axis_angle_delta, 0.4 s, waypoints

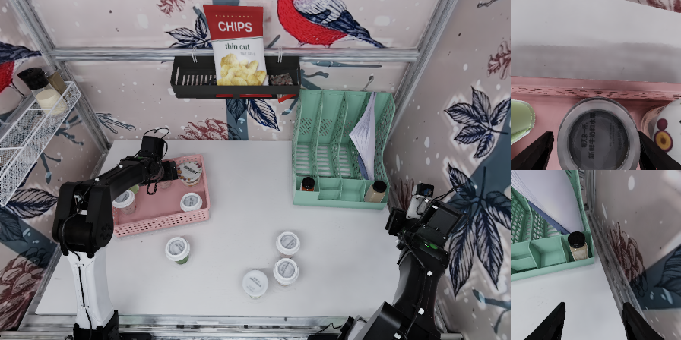R 301 -478 187, 77 -24 -59, -30 -95 -1, 54. L 533 283 67, 54 16 -83, 25 -97 -2, 80. Camera -110 -65 877, 64 0 -77, 1 -100 0

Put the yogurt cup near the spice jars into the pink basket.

right position: 0.0 0.0 0.0; gripper: 5.4
left position: -1.4 -2.1 7.1; rotation: -0.20 -0.89 -0.40 1.6; gripper: 7.9
